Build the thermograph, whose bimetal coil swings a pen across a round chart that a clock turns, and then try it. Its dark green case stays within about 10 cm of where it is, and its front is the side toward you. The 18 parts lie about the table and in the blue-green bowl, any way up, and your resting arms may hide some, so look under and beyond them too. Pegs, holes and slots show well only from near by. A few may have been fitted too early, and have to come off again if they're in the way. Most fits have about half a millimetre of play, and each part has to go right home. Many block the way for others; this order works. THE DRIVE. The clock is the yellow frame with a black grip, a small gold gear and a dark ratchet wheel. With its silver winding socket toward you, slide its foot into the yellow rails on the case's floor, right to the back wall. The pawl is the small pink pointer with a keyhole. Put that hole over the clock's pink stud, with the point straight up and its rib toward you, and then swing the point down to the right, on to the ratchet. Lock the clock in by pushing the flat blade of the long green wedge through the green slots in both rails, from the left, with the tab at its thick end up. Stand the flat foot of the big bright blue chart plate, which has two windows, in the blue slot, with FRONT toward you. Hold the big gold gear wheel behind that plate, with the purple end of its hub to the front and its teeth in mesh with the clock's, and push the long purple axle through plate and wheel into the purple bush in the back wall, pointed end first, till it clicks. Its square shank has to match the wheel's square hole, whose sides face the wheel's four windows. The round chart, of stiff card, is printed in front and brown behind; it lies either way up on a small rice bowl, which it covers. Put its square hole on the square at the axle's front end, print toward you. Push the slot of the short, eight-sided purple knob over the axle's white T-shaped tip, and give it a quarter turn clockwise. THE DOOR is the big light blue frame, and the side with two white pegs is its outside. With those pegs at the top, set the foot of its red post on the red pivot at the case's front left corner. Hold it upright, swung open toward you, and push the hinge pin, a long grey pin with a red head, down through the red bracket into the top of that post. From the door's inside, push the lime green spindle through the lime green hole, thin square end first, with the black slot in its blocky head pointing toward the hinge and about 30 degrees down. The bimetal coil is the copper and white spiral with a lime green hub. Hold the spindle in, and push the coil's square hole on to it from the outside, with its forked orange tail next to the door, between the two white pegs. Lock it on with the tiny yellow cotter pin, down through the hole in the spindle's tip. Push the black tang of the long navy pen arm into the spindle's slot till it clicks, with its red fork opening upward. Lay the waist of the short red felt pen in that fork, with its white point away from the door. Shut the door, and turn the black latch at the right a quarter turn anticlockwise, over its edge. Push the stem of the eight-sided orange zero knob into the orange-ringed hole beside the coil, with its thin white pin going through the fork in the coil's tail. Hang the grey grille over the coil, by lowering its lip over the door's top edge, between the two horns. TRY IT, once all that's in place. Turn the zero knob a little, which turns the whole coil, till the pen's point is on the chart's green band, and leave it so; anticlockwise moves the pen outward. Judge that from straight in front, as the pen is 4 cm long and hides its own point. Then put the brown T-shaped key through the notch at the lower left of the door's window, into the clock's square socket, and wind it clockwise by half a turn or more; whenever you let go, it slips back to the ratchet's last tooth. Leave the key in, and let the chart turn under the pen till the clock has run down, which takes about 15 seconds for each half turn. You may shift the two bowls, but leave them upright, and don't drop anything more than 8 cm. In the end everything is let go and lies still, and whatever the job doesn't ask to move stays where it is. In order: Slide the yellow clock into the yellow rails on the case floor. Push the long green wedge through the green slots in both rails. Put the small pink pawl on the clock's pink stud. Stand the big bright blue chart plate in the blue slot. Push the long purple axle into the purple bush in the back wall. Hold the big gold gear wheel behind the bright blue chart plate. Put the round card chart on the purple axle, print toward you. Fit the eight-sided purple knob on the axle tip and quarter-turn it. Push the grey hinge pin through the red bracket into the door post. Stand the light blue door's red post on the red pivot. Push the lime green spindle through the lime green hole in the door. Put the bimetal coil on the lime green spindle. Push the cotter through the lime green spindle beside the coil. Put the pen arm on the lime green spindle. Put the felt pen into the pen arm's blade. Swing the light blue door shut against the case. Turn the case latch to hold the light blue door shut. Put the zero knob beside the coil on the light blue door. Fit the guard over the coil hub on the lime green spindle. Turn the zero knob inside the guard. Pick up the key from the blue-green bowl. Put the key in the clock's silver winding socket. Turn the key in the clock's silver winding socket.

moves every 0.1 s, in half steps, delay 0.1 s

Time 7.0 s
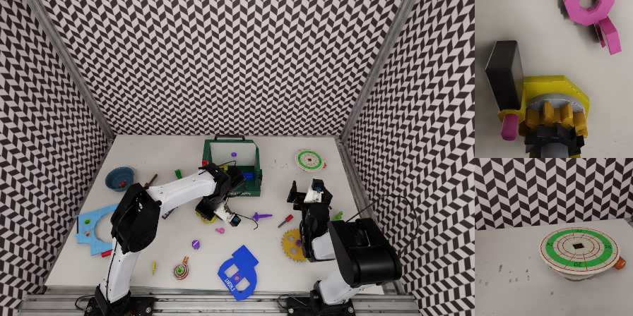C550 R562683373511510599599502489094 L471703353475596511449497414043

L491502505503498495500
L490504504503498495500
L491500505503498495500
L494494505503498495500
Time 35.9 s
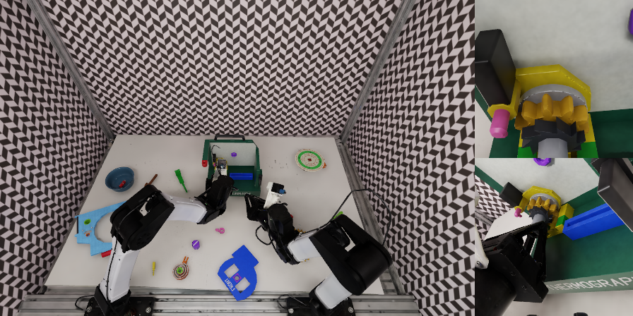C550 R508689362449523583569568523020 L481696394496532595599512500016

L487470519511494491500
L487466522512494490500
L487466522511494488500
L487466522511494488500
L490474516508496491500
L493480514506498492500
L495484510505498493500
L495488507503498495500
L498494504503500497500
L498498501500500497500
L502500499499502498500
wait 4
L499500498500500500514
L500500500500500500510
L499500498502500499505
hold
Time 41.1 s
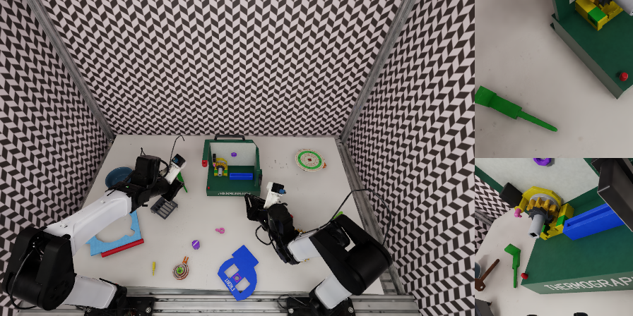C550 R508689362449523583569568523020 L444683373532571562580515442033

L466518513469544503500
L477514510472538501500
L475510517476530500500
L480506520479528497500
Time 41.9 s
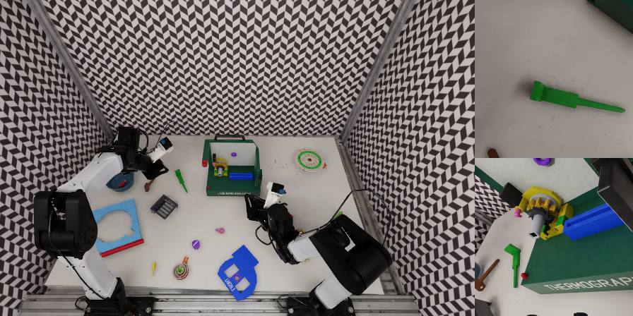C550 R508689362449523583569568523020 L428683388537582544567510426033

L482510516478528496500
L484514506478524496500
L493516492478522496500
L504512489479520494500
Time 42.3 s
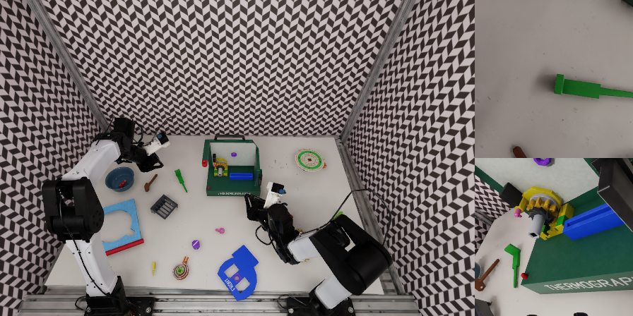C550 R508689362449523583569568523020 L422684394538585537560508420033

L505510490482516492500
L503510492484514490500
L503512492484512490500
L505510493485512492500
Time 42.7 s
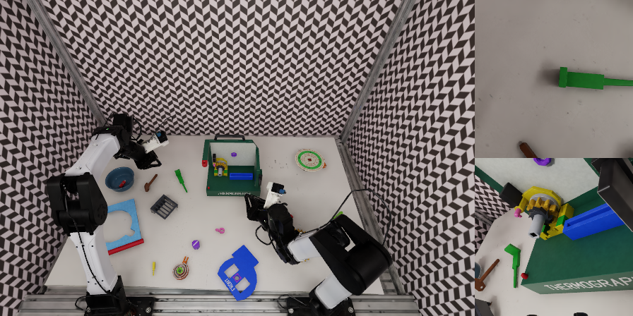C550 R508689362449523583569568523020 L420684396538587532556506417033

L506510495487512491500
L508510491487510491500
L511510488487508491500
L514510485488506489500
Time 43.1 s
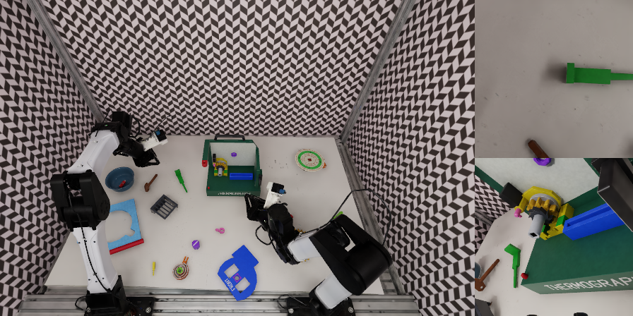C550 R508689362449523583569568523020 L418684397538588529553505415033

L517510486488506489500
L517510486490504488500
L516508488490504488500
L515508490492504491500
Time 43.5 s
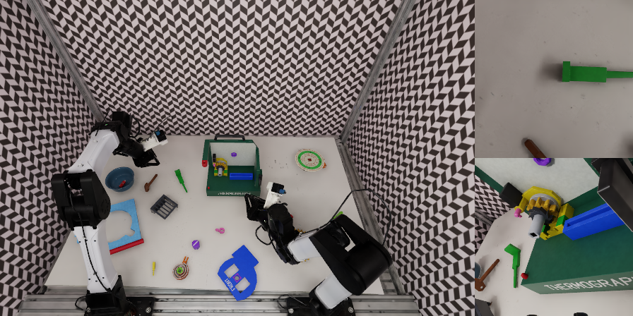C550 R508689362449523583569568523020 L419684396540588527552502415033

L509504492495502494500
L506500495
hold
hold
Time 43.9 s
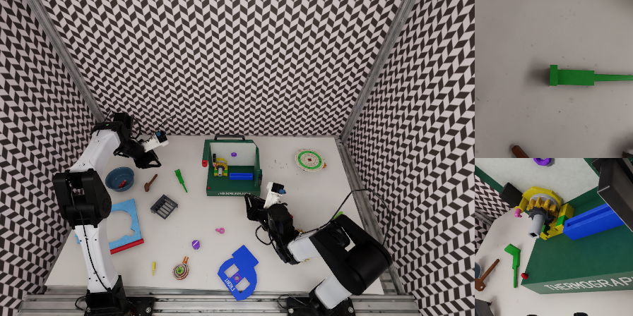C550 R508689362449523583569568523020 L420685395543587524551498414033

hold
hold
L510520521506498500500
L521540540511496501500
L523544539511496501500
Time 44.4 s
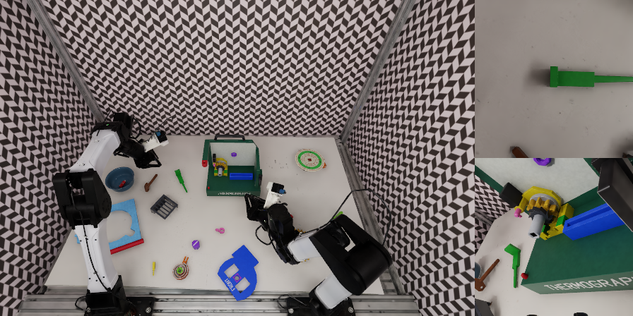C550 R508689362449523583569568523020 L420685396543587525551499414033

L532566531506496500500
L539576524
L533566519501496502500
L530566516498498501500
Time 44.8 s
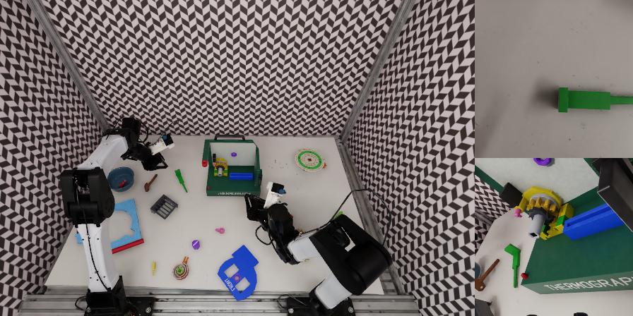C550 R508689362449523583569568523020 L425694400544585527551501414033

L523560514497498503500
L521556509
L521554506495498504500
L518548506
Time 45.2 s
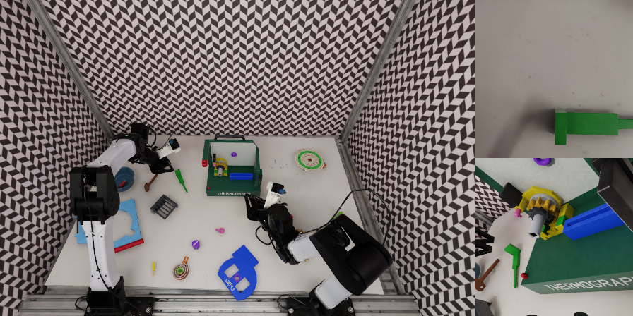C550 R508689362449523583569568523020 L429701401545585526551499414033

L515542508
L507532505498496504500
L505530503498496504500
L506532500498496504500
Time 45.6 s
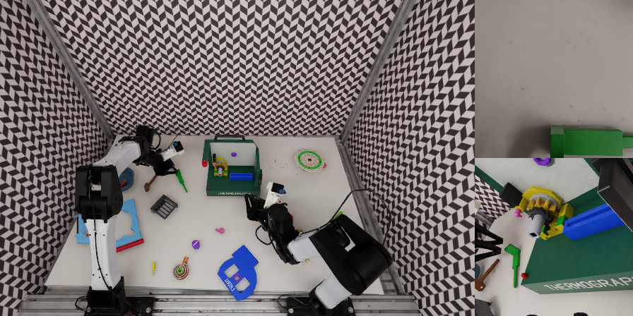C550 R508689362449523583569568523020 L431705402545585525550499414033

L508536501497496505500
L510538499497498505500
L510538502497498505500
L506532500497498505500
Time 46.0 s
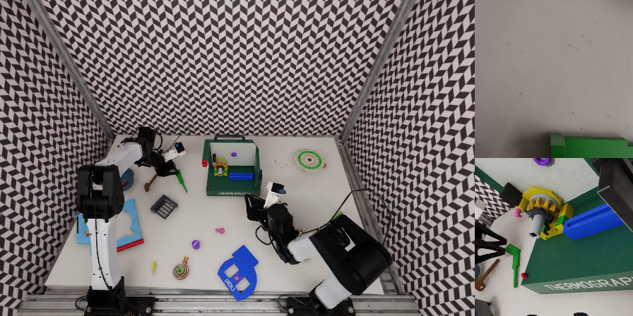C550 R508689362449523583569568523020 L432708403545585525551499414033

L503526500498496504500
L502520499498496504500
L502516499
L500516497
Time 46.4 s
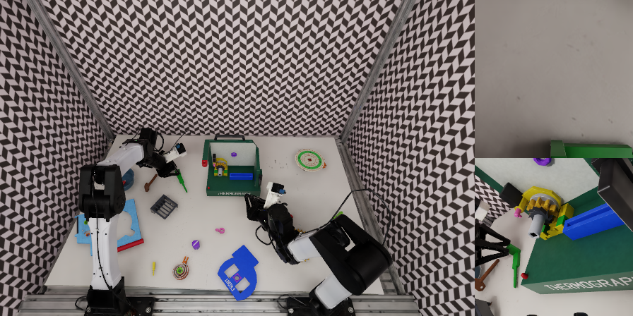C550 R508689362449523583569568523020 L433709403545585525551499414033

L500516497
L500514497
L500510497
L500506500
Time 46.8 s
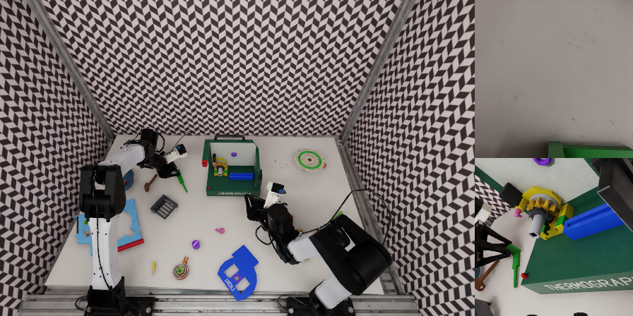C550 R508689362449523583569568523020 L433710403544586525551499414033

L499504498
hold
hold
hold
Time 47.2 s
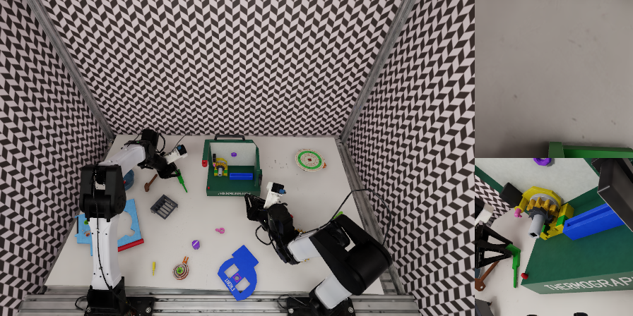C550 R508689362449523583569568523020 L433711403543587525552499415033

L500500500500500500467
L500500500500500500467
L500500500500500500486
L500500500500500500493
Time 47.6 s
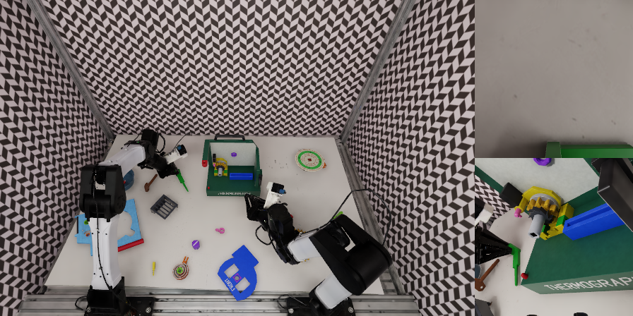C550 R508689362449523583569568523020 L433711403543587525552499415007

L500500500500500500493
L500500500500500500493
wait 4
L496468511502490499493
L490436522504478499493
L490432519504466499493
L492430515507456499493
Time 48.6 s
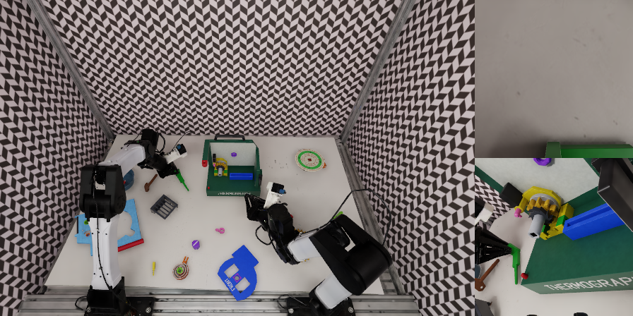C550 R508689362449523583569568523020 L432711403542587526557497418007

L495434504510450499493
L497438500511446498493
L497444505514444498493
L494448511514442498493
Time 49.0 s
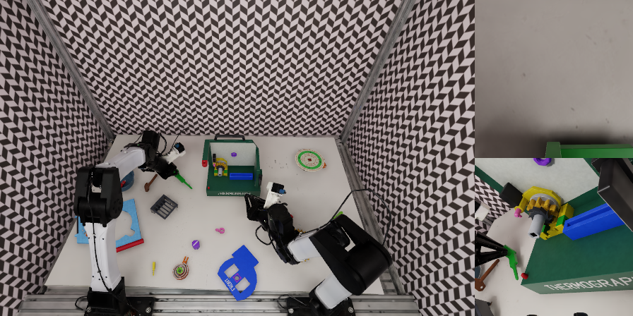C550 R508689362449523583569568523020 L432709400534588531573495432007

L491452511514440498493
L489452512514440498493
L489450512516440500493
L489448512516440500493
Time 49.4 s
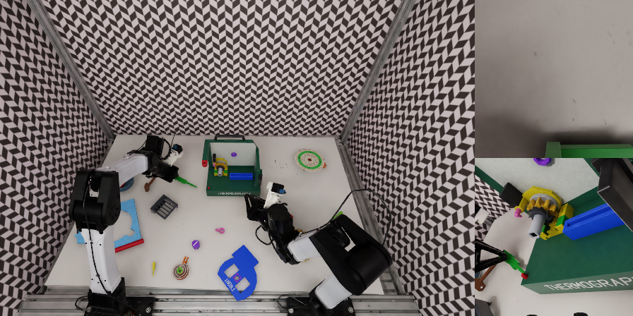C550 R508689362449523583569568523020 L432710397524589538589496454007

L489448509516440500493
L490450506516440500493
L487452503516440500493
L487454503516440500493
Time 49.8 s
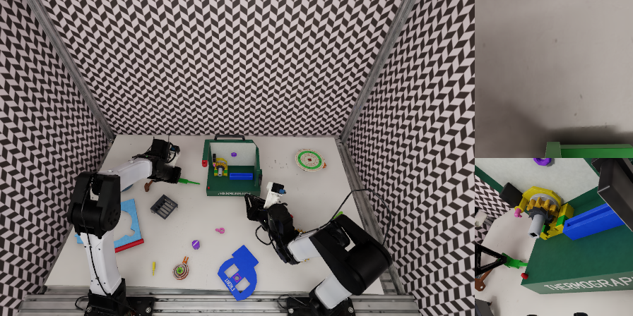C550 R508689362449523583569568523020 L433710395512590542598497479008

L486454502516438500493
L486452502516438500493
L488450505517442498493
L491450508518444500493
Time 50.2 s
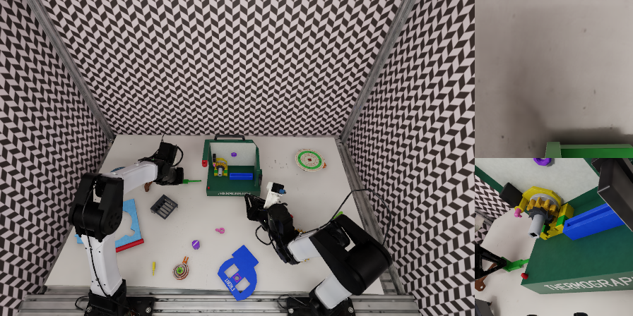C550 R508689362449523583569568523020 L434710393500590544600498505008

L494462505516456500493
L497472505514464501493
L494482508511476501493
L489490509510484502493
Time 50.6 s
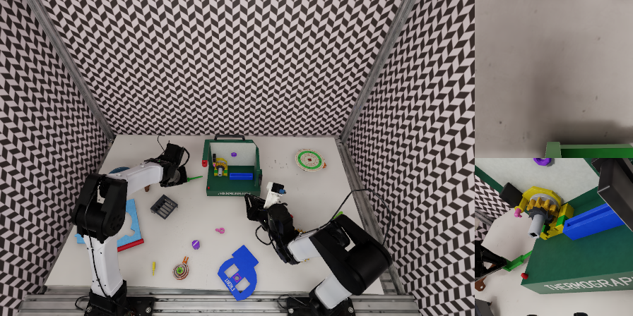C550 R508689362449523583569568523020 L435709393492588546597497524008

L488496508508490503493
L488502508507492505493
L489502509507494505493
L492506509507496505493
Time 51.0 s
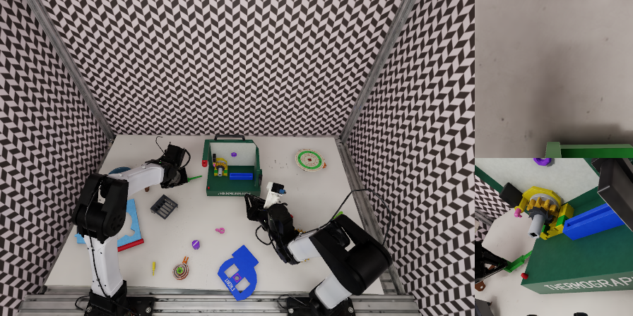C550 R508689362449523583569568523020 L435710392490588547596496527008

L492508507504496505493
L491506505504496505493
L490506504
L491506502
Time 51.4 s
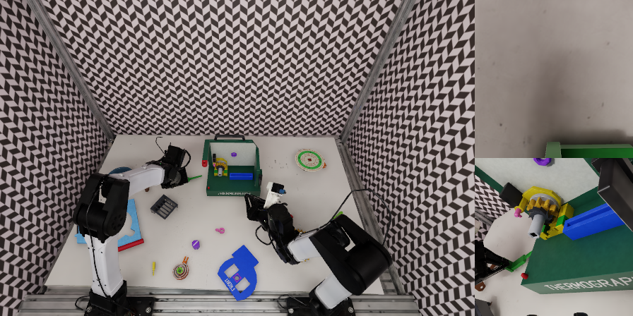C550 R508689362449523583569568523020 L435711393490587548596496528008

L492506499
L492506499
L492506499
L492506499
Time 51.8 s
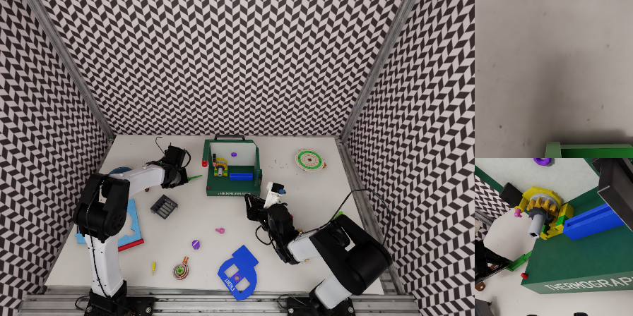C550 R508689362449523583569568523020 L435711393489587549596496528008

L492504499
L493506498
L495504497
L497504497
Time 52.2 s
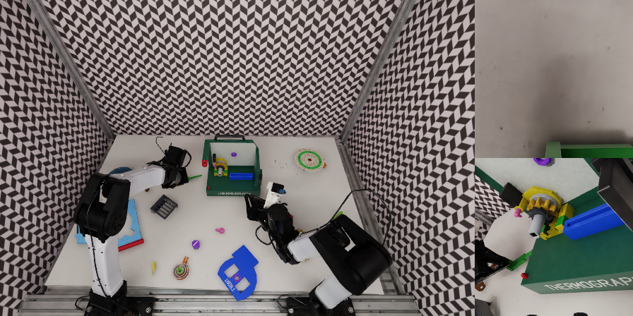C550 R508689362449523583569568523020 L434711394488586549596497529008

L497504497
L497504497
L497504497
L497504497
L497504497
L497504497
L497504497
L497504497
L499502498
L500500500500500500493
L500500500500500500527
L498500501500500500527
L500498503500500500520
